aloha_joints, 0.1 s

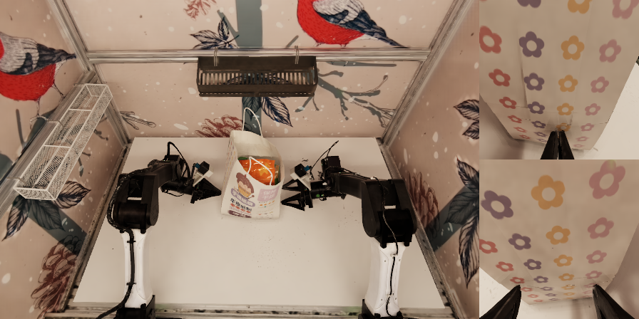R joints 5 125 78 -22 -70 -55, 416 -109 70, 3 94 -33, 97 -11 -21, 72. L joints -1 136 96 -50 73 78, 431 133 60, -4 -95 -32, -97 -4 23, 3. Camera -120 22 909, 64 3 -77, 2 -100 -2
[-0.014, 2.378, 1.672, -0.878, 1.268, 1.363, 0.03, 0.086, 2.187, 1.365, -0.381, -1.216, -0.966, 0.78]

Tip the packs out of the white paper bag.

[-0.014, 2.377, 1.669, -0.870, 1.265, 1.356, 0.04, 0.086, 2.189, 1.361, -0.377, -1.220, -0.969, 0.78]
